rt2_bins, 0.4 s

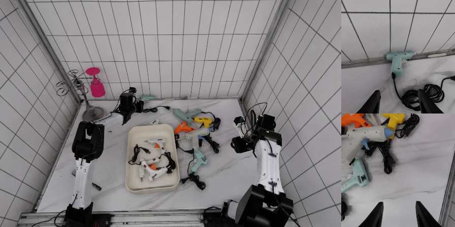R 286 -375 172, 47 13 -87, 26 -96 0, 47. L 636 135 92, 85 -21 -48, -19 -98 9, 55. Camera -134 -61 891, 65 0 -76, -1 -100 -1

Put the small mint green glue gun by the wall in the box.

0 128 128 128 128 128 128 126 129 128 127 128 128 128 102
